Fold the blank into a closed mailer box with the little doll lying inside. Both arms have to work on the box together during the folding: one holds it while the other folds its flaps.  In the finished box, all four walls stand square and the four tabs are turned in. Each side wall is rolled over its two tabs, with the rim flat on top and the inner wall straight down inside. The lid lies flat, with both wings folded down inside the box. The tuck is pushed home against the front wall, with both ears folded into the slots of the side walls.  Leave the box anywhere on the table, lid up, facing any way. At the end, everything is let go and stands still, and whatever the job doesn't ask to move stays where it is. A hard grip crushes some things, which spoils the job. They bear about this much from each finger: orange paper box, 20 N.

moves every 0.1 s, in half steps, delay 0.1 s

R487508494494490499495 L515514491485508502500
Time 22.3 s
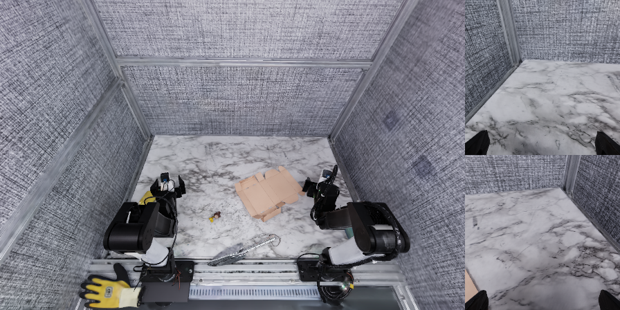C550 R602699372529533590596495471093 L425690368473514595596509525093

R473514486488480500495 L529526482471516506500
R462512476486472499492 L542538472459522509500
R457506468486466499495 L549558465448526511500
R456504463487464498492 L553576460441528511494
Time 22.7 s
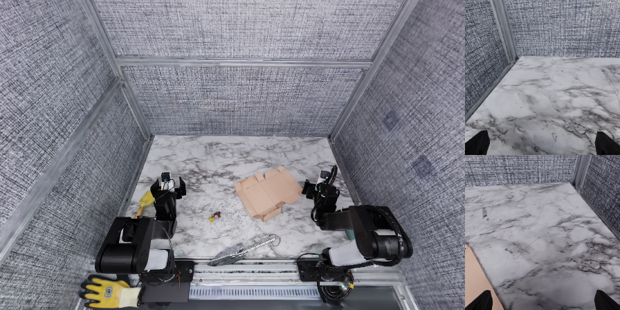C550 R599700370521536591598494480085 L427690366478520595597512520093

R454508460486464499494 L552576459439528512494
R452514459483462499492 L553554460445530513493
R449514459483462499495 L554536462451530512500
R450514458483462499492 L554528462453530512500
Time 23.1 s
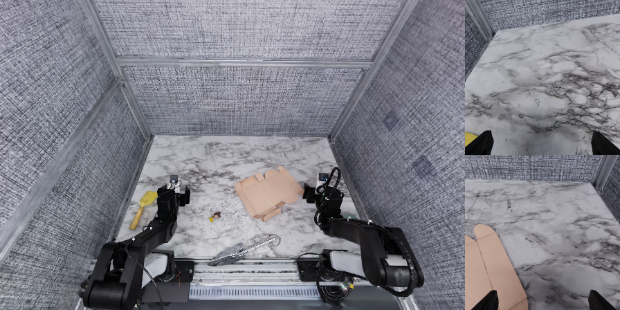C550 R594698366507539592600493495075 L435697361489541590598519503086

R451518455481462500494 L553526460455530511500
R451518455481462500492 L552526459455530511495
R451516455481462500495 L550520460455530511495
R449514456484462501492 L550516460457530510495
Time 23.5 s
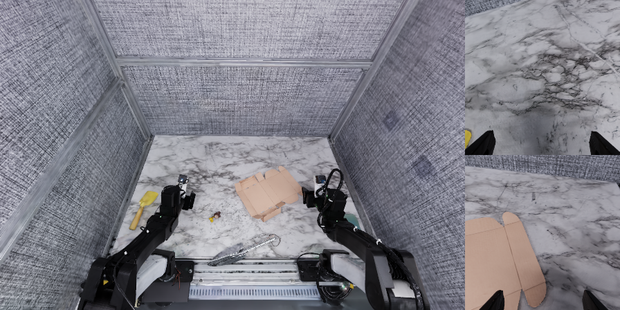C550 R588697360492544590599493512065 L443698356499558582596523485082

R450508458484462501495 L552512459457530510500
R452504459487462501492 L551516457457530510500
R453498461488462500495 L550518455457530510500
R453490466491462501492 L549520453457530510495
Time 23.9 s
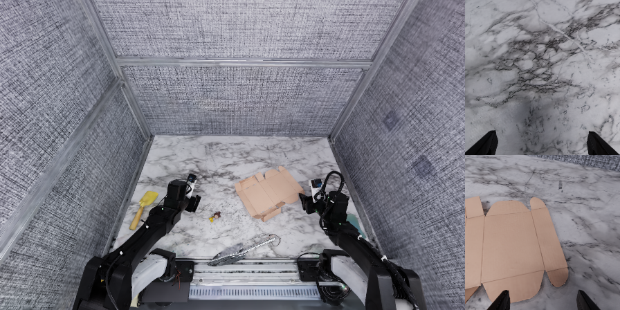C550 R581699354478550584596495529055 L451699352508572569592522467079

R451484467491460501494 L549516453457530510495
R451484467491460501492 L550514455458530512495
R452484464493460500495 L547512455458530512500
R453486461493462500492 L546512453457530510495
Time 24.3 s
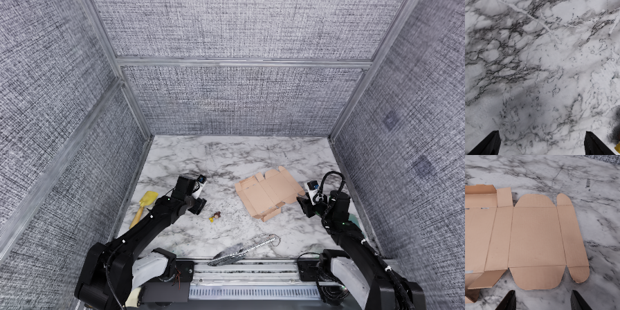C550 R576698350464553577589496544045 L459701348513584553585518451073

R453486461491462501494 L545510451457528510500
R453484461491462501492 L545510451457528510500
R452482464492462502495 L543510452459528509500
R460486469494468501500 L529508459468522508500
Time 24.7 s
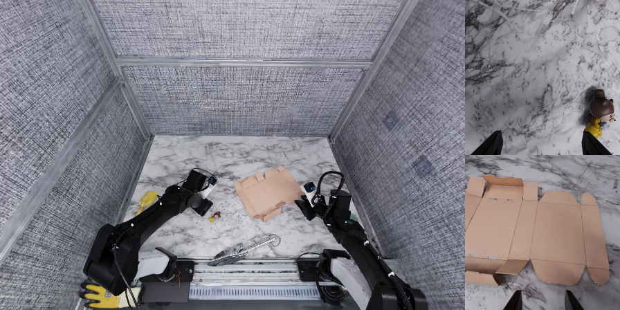C550 R571696345454557568582498557035 L467702344515593534577511437070

R463488471497472502495 L524504462471520506495
R467488473497474502495 L522502463474518507495
R469486477497476502500 L522500468475516506500
R472482482499478503500 L521502469477516505500
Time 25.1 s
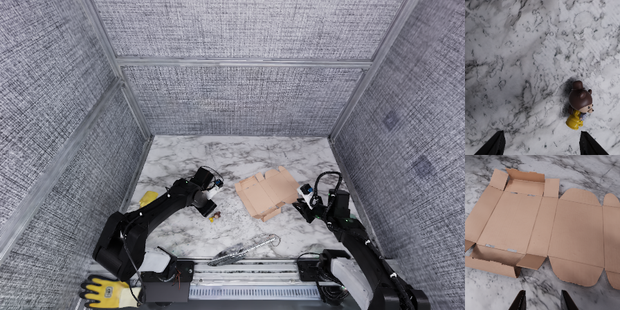C550 R567696342447559561575499566029 L471703340514597521571505429066

R474484485499482503500 L512500474482512504500
R479484489499486503500 L512498481485510502500
R481482493499488503500 L513496487489508502500
R483478499502490503500 L516494492491508501500
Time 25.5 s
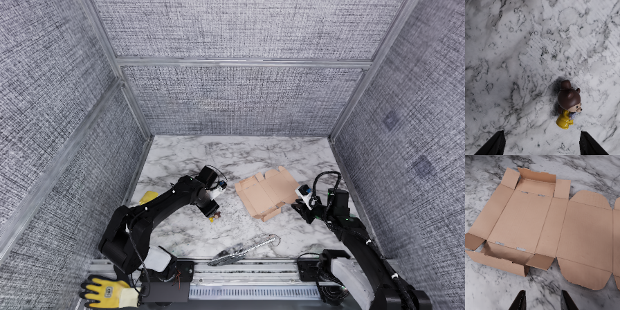C550 R565695340444560557571499570029 L473704339514598516567502426066

R483478499502490503500 L516494492492508502500
R485482498502492503500 L512496493494506501500
R487484498502492503500 L505496490494504501500
R489486497502494503500 L503496489494504501500
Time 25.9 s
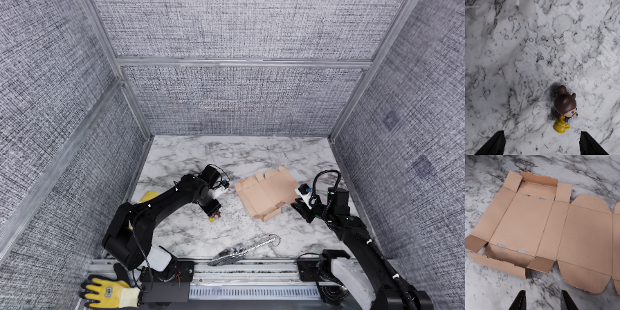C550 R564694340443559557570499571029 L475704340514598515566501425066

R489486497502494503500 L501496490494504501500
R489486497502494503500 L501496490494504501500
R491490496500494504500 L501496490494504501500
R493492497 L501498490494502501500
R496496498 L502498492
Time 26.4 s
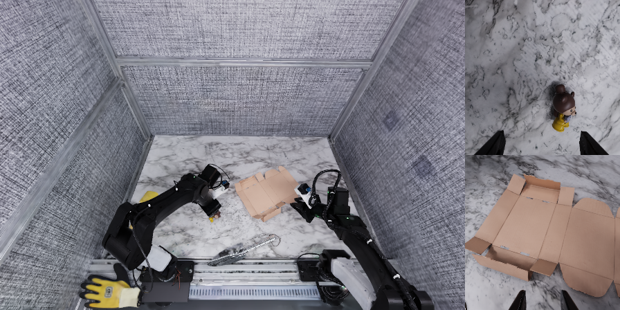C550 R563693340441558556569499573029 L476703339514598513565501424066

L500500493
hold
hold
hold
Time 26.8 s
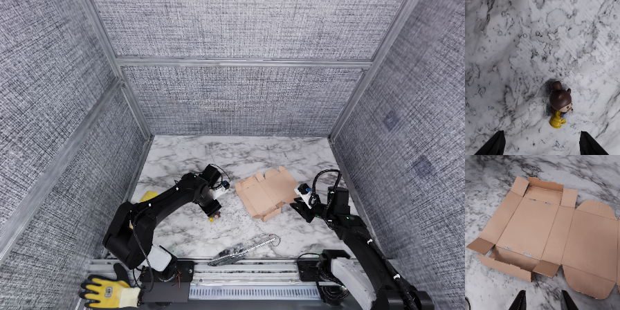C550 R563692340440558555568500574029 L476703338514598511565500424066

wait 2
L509508504503502498495
L518516503507506496495
L525534494507508496490
L525552483505510497490
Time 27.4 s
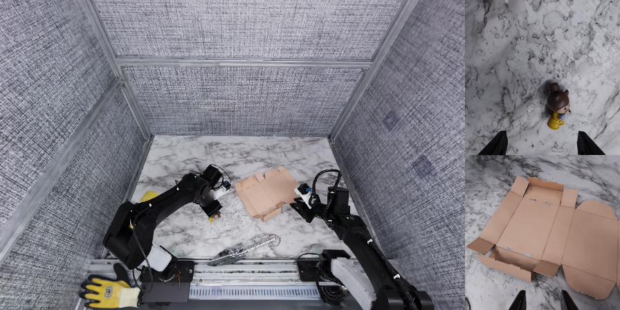C550 R563692340440558555568500574029 L477704338515598512563500423060

L519562481502508499491
L515560491502506499495
L513542502
L509536506
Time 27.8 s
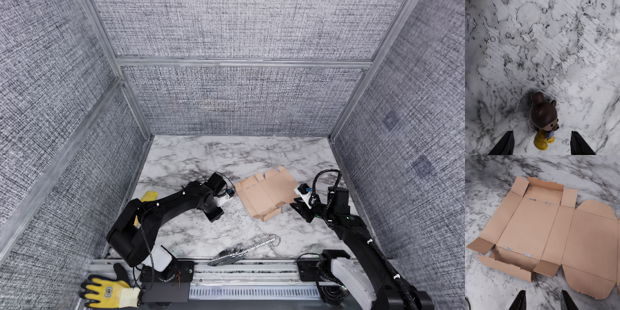C550 R563692340440558555568500574029 L480712335515598510559500419050

L507532507
L503536505
L503534501
L500526500
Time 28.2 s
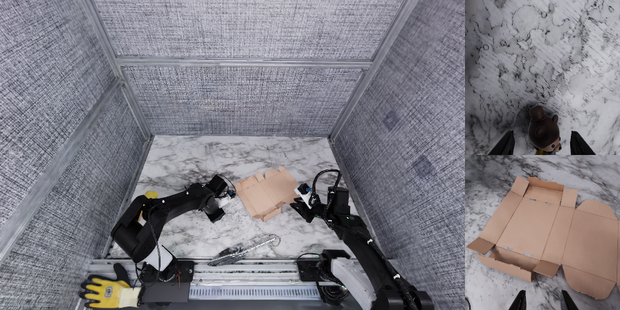C550 R563692340440558555568500574029 L481716336516598512558500419050

L498522497
L493522493498498501500
L490526487495498503500
L490526487495498503500
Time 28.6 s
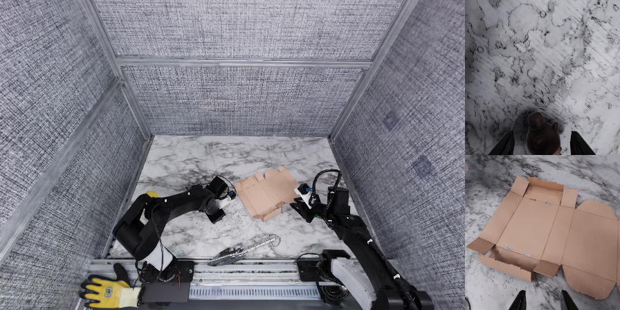C550 R563692340440558555568500574029 L481717336516598512558500418050

L490522487
L492518491
L493514493498498501495
L494512494498498501495
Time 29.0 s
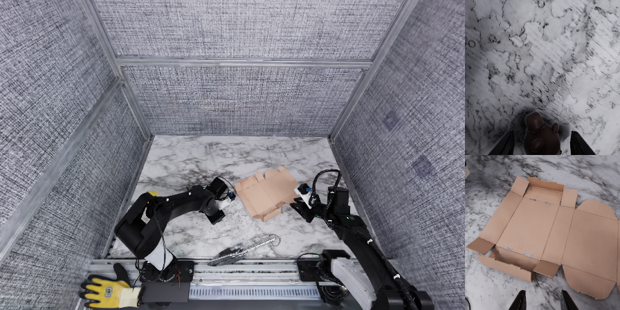C550 R563692340440558555568500574029 L481719335515598510558500418049

L493512493498498501490
L493512493498498501490
L494512494498498501490
L498506497498498501490
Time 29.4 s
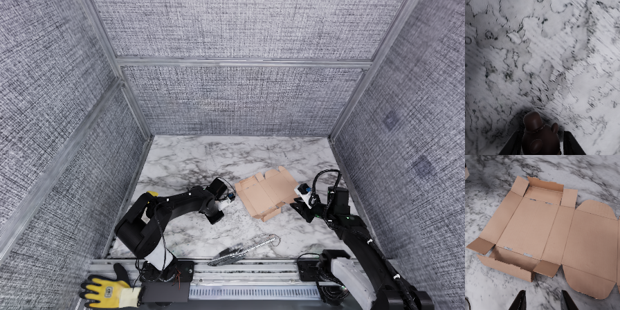C550 R563692340440558555568500574029 L480720334515598510558500418036

L500502500500498500490
L500500500500498500490
L500500500500498500490
L500500500500498500495
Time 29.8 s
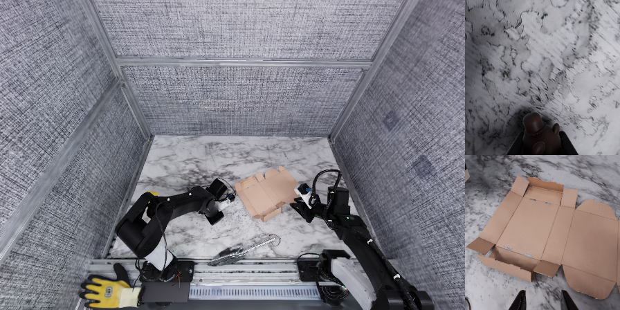C550 R563692340440558555568500574029 L480720334515598510558499419028

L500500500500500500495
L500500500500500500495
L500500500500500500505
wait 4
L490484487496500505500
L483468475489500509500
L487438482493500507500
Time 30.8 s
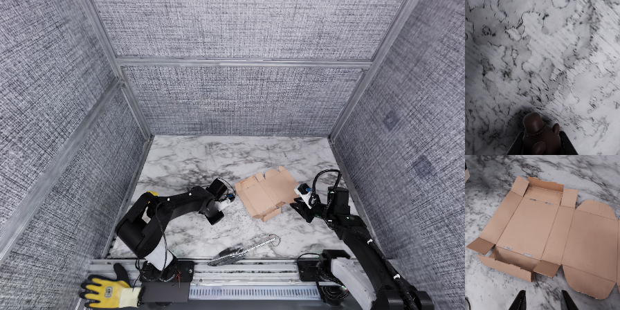C550 R563692340440558555568500574029 L480720333514599509559499419028

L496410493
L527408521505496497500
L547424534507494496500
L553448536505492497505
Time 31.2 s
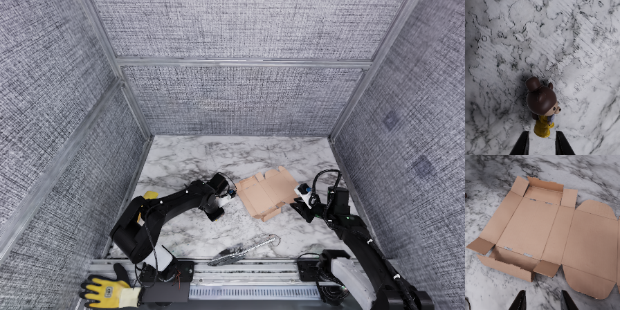C550 R563692340440558555568500574029 L482710335514599509559499419024

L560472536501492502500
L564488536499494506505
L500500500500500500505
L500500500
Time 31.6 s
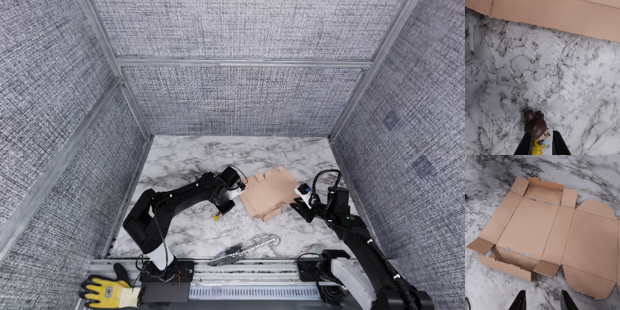C550 R563692340440558555568500574029 L493707340516598509560498420018

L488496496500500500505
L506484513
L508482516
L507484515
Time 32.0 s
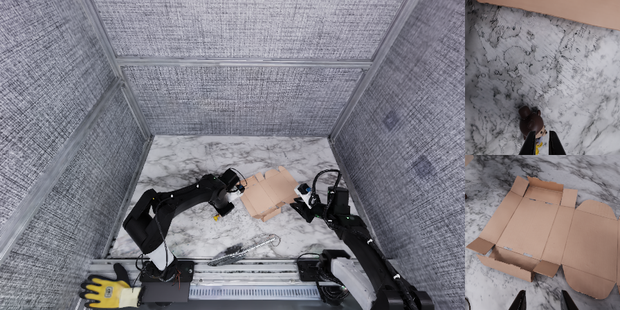C550 R563692340440558556568500574029 L491708337514599507560497420013

L508484514
L503486517507492496514
L498492515507484496511
L485502509506478499518
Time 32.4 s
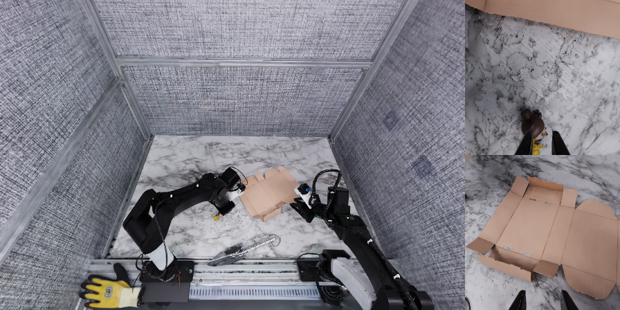C550 R563692340440558556568500574029 L492707339515598509561498421021

L474506504506474499512
L464508499507470500520
L460504499509468499513
L475508509511474495506
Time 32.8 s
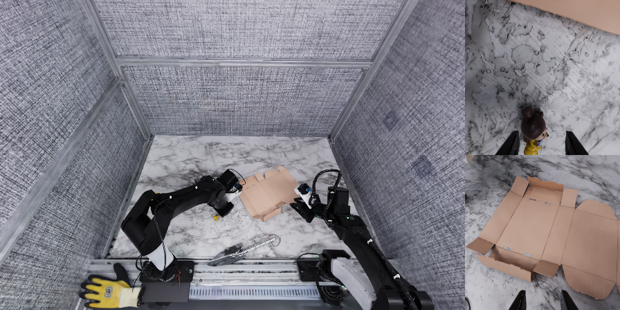C550 R563692340440558556568500574029 L489709338514598511568498427044

L486516516513482494500
L495526519511488495500
L497528518510492496500
L497526518506494499500
